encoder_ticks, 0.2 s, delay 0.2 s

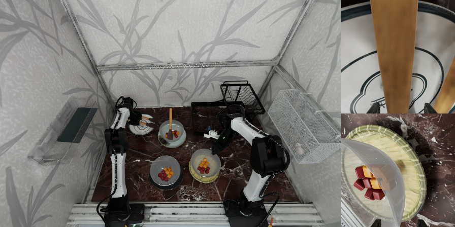R joints 8 104 78 -76 -24 -34, 271 -201 99, -24 38 -89, 57 -69 -45, 33. L joints 2 148 136 -61 14 -72, 567 285 40, 30 -23 -93, 90 -27 35, 39. Camera -132 36 904, 67 1 -75, -3 -100 -4
2133,3232,2936,1180,1777,1662,33,2073,3732,3601,1353,2210,1234,39

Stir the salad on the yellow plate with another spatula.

2138,3254,2935,1174,1781,1649,1,2071,3769,3628,1350,2211,1237,30
